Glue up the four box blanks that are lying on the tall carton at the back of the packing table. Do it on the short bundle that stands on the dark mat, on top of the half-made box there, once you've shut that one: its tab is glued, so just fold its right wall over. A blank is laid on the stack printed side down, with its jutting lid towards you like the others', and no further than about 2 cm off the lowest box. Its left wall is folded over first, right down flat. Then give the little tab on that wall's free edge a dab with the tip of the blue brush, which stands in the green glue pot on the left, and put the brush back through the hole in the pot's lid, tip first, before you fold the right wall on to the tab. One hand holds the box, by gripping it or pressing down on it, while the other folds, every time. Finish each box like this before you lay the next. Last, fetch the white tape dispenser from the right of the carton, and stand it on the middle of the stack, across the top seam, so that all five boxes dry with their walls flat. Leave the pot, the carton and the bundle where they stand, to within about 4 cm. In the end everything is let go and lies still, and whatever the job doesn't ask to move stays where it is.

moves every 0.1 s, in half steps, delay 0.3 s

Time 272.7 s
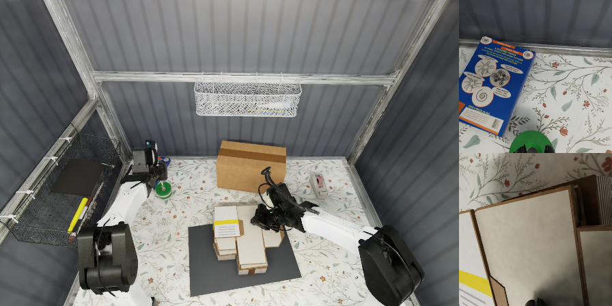C545 R521701358444578527578561486000 L428676404492562578600502509011

R503514492496498496500 L495482516512506499490
R503514492496498496500 L499482512512506501490
R503514492496498496500 L501482512512508501490
R503514492496498496500 L501480512512506501490
R503514492496498496500 L501480510510506501490
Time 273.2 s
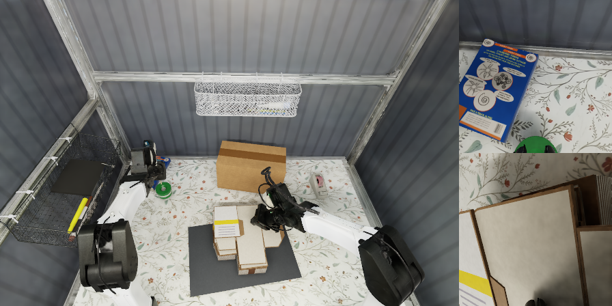C545 R521701358444578527578561486000 L426677405492562578600501509011

R503514492496498496500 L499484508510506501490
R503514492496498496500 L500488506506504500490
R503514492496498496500 L500490502
R503514492496498496500 L502490502
R503514492496498496500 L502492500
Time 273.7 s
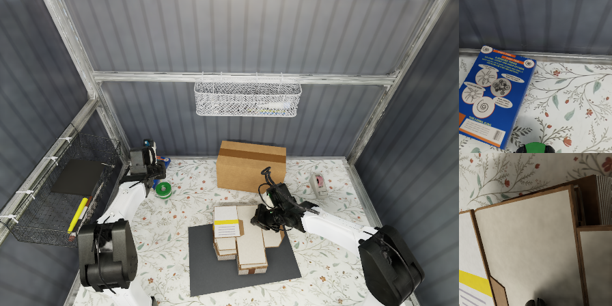C545 R521701358444578527578561486000 L426675407494559581600501507011

R503514492496498496500 L500494500
R503514492496498496500 L500494500
R503514492496498496500 L500494500
R503514492496498496500 L500494500
R503514492496498496500 L500494500
R503514492496498496500 L500494500
R503514492496498496500 L500494500
R503514492496498496500 L500494500
R503514492496498496500 L500494500
R503514492496498496500 L500494500
R503514492496498496500 L500494500
R503514492496498496500 L500494500
R503512492496498496500 L500494500
R503514492496498496500 L500494500
R503514492496498496500 L500496500
R503514492496498496500
R503514492496498496500
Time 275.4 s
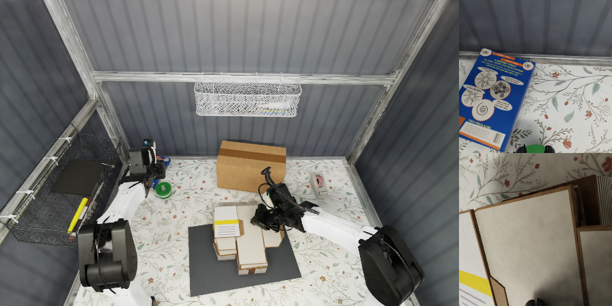C545 R521701358444578527578561486000 L426675407494558581600501506011

R503514492496498496500
R503514492496498496500 L500524500494500498490
R503514492496498496500 L500548504490500497490
R503514492496498496500 L500570506484500497490
R503514492496498496500 L499590508480500497490
R503514492496498496500 L500588506480500497490
R503514492496498496500 L500582504482500497490
R503514492496498496500 L500570502484500497490
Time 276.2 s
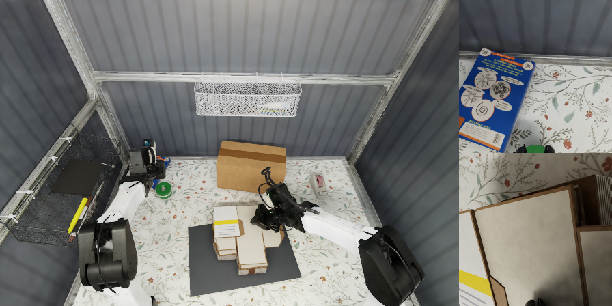C545 R521701358444578527578561486000 L426678408494560580600501506011

R503514492496498496500 L500570502484500497490
R503514492496498496500 L500564502486500497490
R503514492496498496500 L500560500486500499490
R503514492496498496500 L500554500488500499490
R503514492496498496500 L500556500488500497490
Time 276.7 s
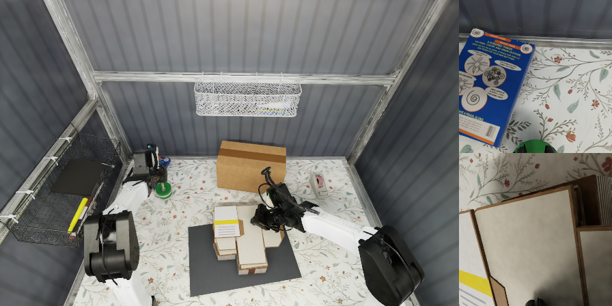C545 R521701358444578527578561486000 L426687408495566575600501506011

R503514492496498496500 L500558500488500497490
R503514492496498496500 L500558500488500497490
R503514492496498496500 L500558500488500497490
R503514492496498496500 L500554500488500497490
R503514492496498496500 L500548500490500497490
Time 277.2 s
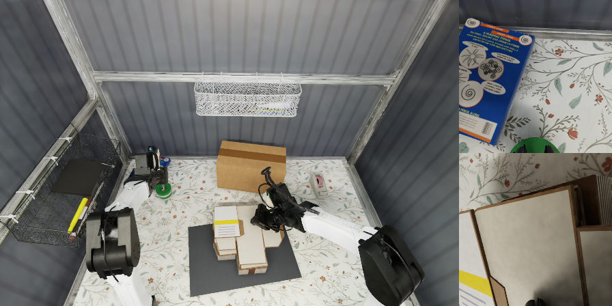C545 R521701358444578527578561486000 L426690408495568574600501506011

R503514492496498496500 L500540500490500499490
R503514492496498496500 L500536500492500499490
R503514492496498496500 L500536500492500499490
R503514492496498496500 L500538498492500497490
R503514492496498496500 L500534498492500497490
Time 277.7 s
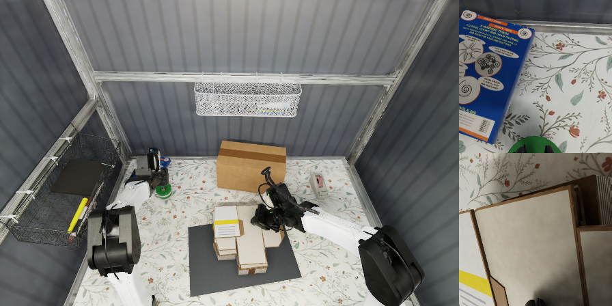C545 R521701358444578527578561486000 L426692408495569573600501506011

R503514492496498496500 L500520498
R503514492496498496500 L500508498
R503514492496498496500
R503514492496498496500
R503514492496498496500 L500502498500500500530
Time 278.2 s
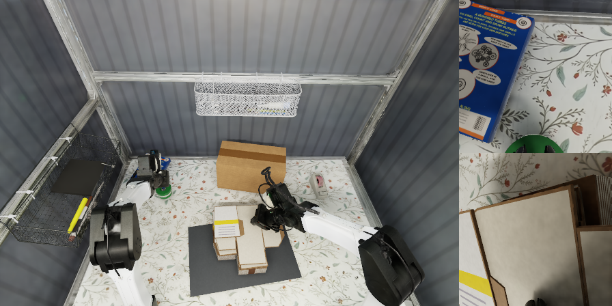C545 R521701358444578527578561486000 L426696408496571570600500506011

R503514492496498496500 L500502498500500500530
R503514492496498496500 L500502498500500500523
R503514492496498496500
R503514492496498496500
R503514492496498496500
R503514492496498496500
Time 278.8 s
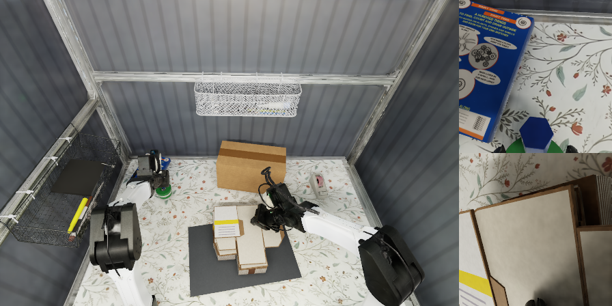C545 R521701358444578527578561486000 L426696408496571570600500506040

R503514492496498496500 L500476472
R503514492496498496500 L504450444
R503514492496498496500 L525440430498500498500
R503514492496498496500 L543430429498502494500
R503514492496498496500 L555448438495502492500
R503514492496498496500 L571480437487504489500
R503514492496498496500 L579498434483504487500
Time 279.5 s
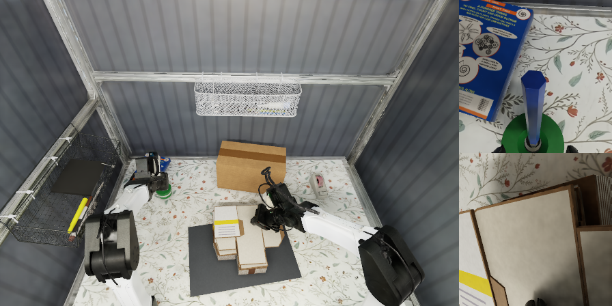C545 R521701358444578527578561486000 L428689401496571571600499506040

R503514492496498496500 L581500432481504487500
R503514492496498496500 L556496448487500489500
R503514492496498496500 L554492450489500489461
R503514492496498496500 L558496446487500489461
R503514492496498496500 L571498437485500487483
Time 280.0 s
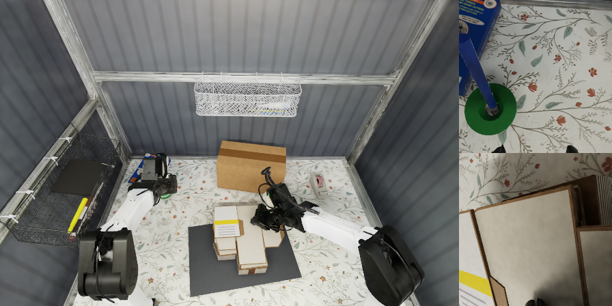C545 R521701358444578527578561486000 L443686392505575567600493501040

R503514492496498496500 L558496450489500491500
R503514492496498496500 L554496448489500491500
R503514492496498496500 L556498446489500489500
R503514492496498496500 L567500439487500489500
R503514492496498496500 L552498450489500491500
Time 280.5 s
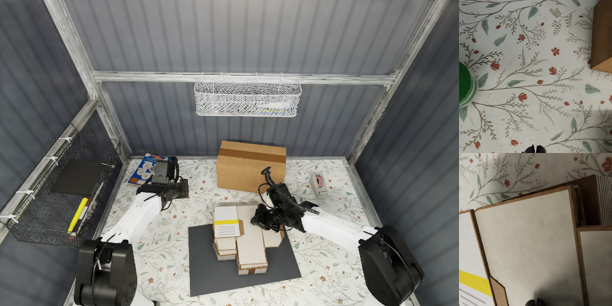C545 R521701358444578527578561486000 L455685385512577562599486499000

R503514492496498496500 L552496450489498491500
R503514492496498496500 L554498448487498491500
R503514492496498496500 L567500439487500489500
R503514492496498496500 L548500449488500493500
R503514492496498496500 L544500451488498493500
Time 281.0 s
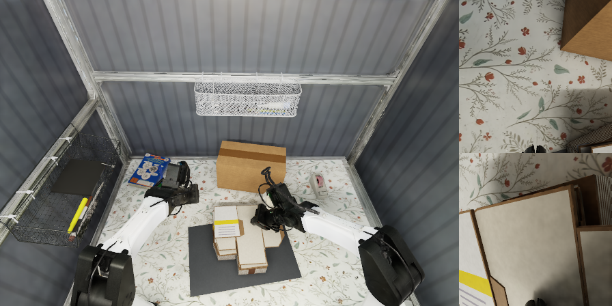C545 R521701358444578527578561486000 L467685377519580558598479498000

R503514492496498496500 L548498449488496493500
R503514492496498496500 L564496441487498491500
R503514492496498496500 L548494451490498493500
R503514492496498496500 L541498455490496493500
R503514492496498496500 L544504453488496493500
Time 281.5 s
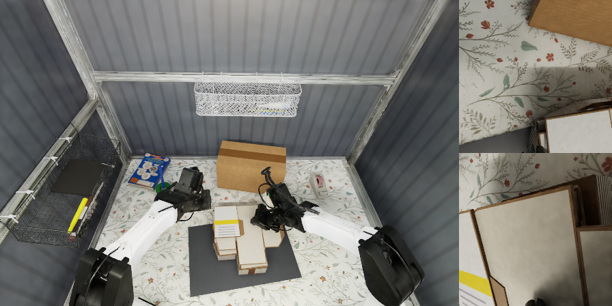C545 R521701358444578527578561486000 L481685369526582552596472495000

R503514492496498496500 L560508444489498491500
R503514492496498496500 L543506455490500493500
R503514492496498496500 L527530462490498493500
R503514492496498496500 L518546469491496491500
R503514492496498496500 L522556468491498491500
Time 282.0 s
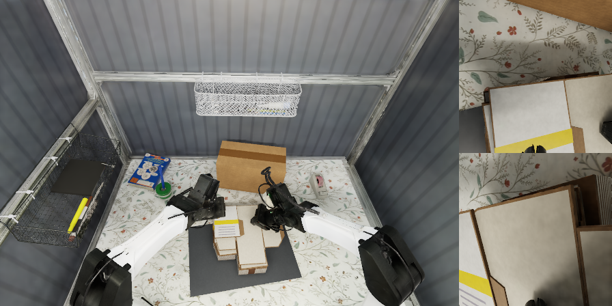C545 R521701358444578527578561486000 L494686360533583546594466494000

R503514492496498496500 L526538476495500492500
R503514492496498496500 L519528485499500492500
R503514492496498496500 L509528489
R503514492496498496500 L503532486
R503514492496498496500 L503522490
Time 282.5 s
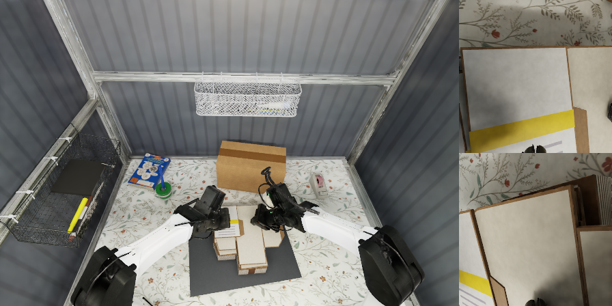C545 R521701358444578527578561486000 L497694355536584542592461498000

R503514492496498496500 L503514492
R503514492496498496500 L500514494
R503514492496498496500 L499518490
R503514492496498496500 L497518488
R503514492496498496500 L495518486
